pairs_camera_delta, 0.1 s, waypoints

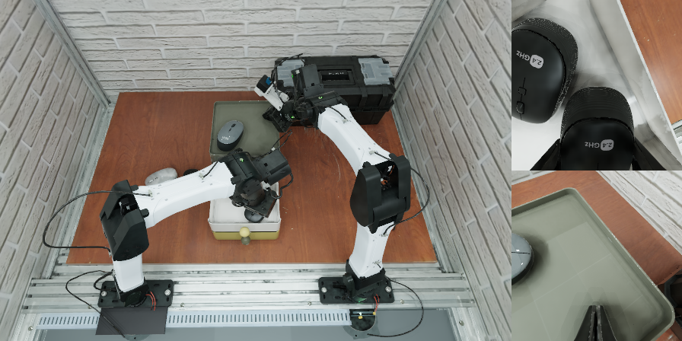R 34 -163 894, -62 -2 79, 53 -74 40, 0. L 8 96 848, 14 37 92, 88 37 -28, 58. Camera 908, -2 -51 -86

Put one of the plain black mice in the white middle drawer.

R: position x=-6 y=+12 z=+6 rotation rx=-2.9 ry=-0.7 rz=-1.0 | L: position x=+4 y=+12 z=+24 rotation rx=+1.0 ry=+0.4 rz=-1.4 grip=-5
